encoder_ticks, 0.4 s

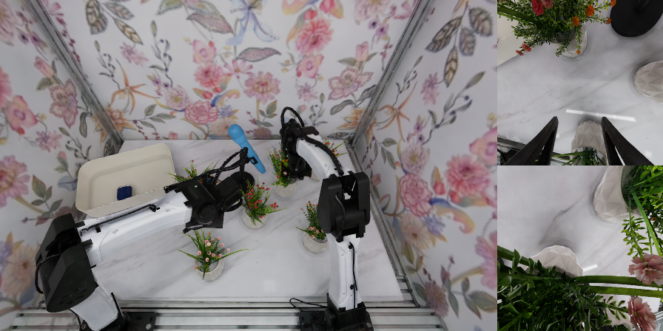R joints 11 127 114 -72 12 26, 450 -246 107, 12 -19 -97, -27 -95 16, 8. L joints -50 102 82 -63 -23 -49, 276 77 136, 37 18 -91, 3 -98 -18, 60. Camera -58 -59 794, 64 0 -77, -1 -100 0
2177,3495,3350,1228,2187,2343,8,1475,3205,2978,1329,1784,1491,60

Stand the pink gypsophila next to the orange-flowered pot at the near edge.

2205,3299,3129,1250,2190,2375,0,1475,3205,2978,1329,1784,1491,61
